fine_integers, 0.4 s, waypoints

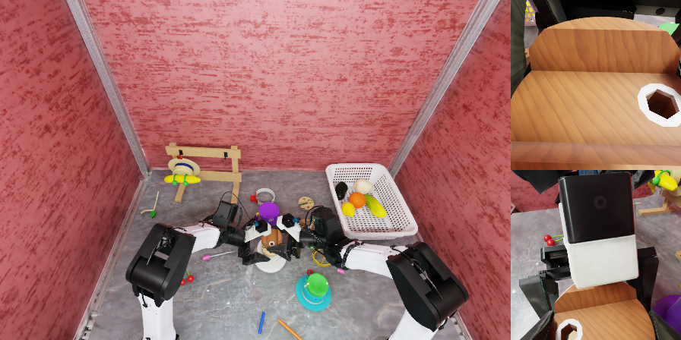R 321 7 132, 18 93 -32, 98 -20 -1, 68. L 325 28 77, 0 -88 -48, -100 0 2, 91. Camera -97 72 888, 69 0 -72, 1 -100 2
32125,715,13207,-16145,-13120,-11462,6790,32502,2820,7714,15729,-15533,9179,9053

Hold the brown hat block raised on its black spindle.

32186,789,11371,-16154,-13143,-11582,6274,32215,5886,8674,15439,-15665,9226,9060
